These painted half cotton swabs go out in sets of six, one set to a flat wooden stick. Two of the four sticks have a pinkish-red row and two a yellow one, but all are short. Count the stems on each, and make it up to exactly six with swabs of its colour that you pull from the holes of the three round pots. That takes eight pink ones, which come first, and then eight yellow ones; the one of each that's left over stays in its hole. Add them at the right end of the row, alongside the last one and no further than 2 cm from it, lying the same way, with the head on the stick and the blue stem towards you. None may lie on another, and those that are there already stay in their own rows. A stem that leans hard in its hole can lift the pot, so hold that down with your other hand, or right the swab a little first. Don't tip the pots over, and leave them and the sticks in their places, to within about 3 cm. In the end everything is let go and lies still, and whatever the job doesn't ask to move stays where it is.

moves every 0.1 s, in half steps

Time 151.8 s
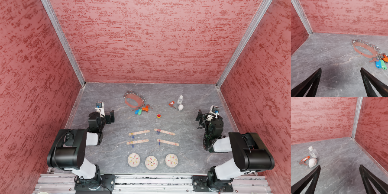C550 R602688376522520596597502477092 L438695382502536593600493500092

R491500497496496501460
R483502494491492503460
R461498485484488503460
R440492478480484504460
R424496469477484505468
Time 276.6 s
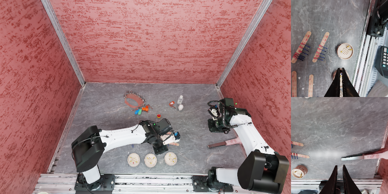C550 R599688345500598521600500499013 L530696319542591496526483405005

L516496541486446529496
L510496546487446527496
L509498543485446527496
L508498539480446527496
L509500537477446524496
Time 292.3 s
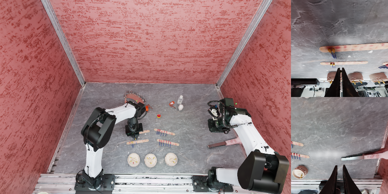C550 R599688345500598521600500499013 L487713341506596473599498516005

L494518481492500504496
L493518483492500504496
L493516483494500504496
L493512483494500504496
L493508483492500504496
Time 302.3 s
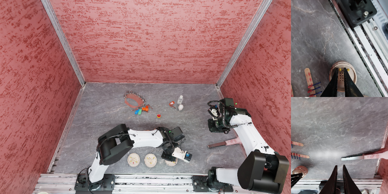C550 R599688345500598521600500499013 L546711310542588477454500411013

L506502502
L506500502
L504500499
L504500499
hold
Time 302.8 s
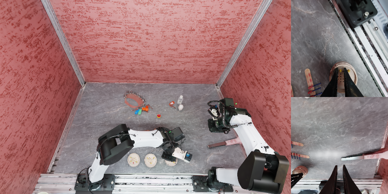C550 R599688345500598521600500499013 L546711310543587478454500411013

hold
hold
hold
hold
L499500502502500501487
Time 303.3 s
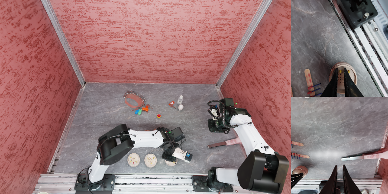C550 R599688345500598521600500499013 L546711310543587478454500411009

L499500502502500501487
hold
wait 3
L502482507495498484496
L506462515490498467496
L505460510484498459496
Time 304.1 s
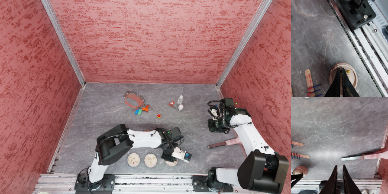C550 R599688345500598521600500499013 L546711310549584476455501411005

L506458508481500456496
L509452505485500463496
L512448502490502473496
L520438498494502479496
L523428495497502482496
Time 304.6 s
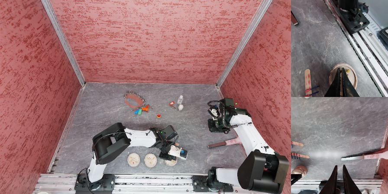C550 R599688345500598521600500499013 L546710310558576471456500410005

L525422494499502483496
L526416492501504484496
L525406494502500488496
L521400492501496490496
L499410502502480501496
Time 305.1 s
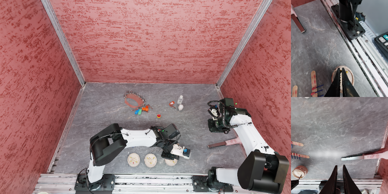C550 R599688345500598521600500499013 L548702309560575472457501410005

L475426511503466509496
L460444525506454515496
L453456533506448519496
L444474536504446520496
L443482540503444522496
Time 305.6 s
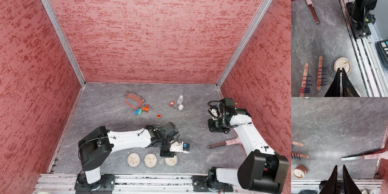C550 R599688345500598521600500499013 L542695313557582490481501402005

L441482546501442521496
L445474553502442520496
L446470554501442517496
L448464555501442515496
L448468556499440516496
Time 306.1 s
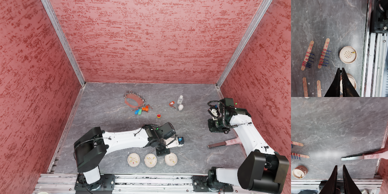C550 R599688345500598521600500499013 L532697320543590506513500401005

L448470555499440516496
L447476552496442518496
L444484549496442520496
L442486548493442521496
L443488546491442520496
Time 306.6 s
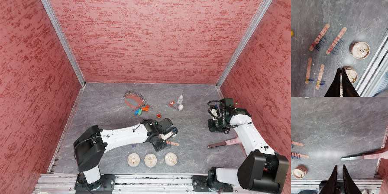C550 R599688345500598521600500499013 L524696327528595514545500411005

L441492546489444522496
L438494543487444521496
L438494541487444519496
L437494538486444518496
L439494532482444517496
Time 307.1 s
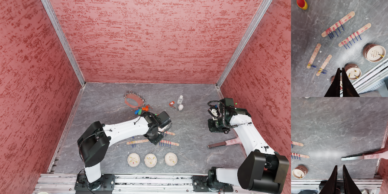C550 R599688345500598521600500499013 L514697335512598513571500430005

L441492531478446516496
L440494529479446514496
L441494527477446513496
L440496522475446513496
L443496521473446512496
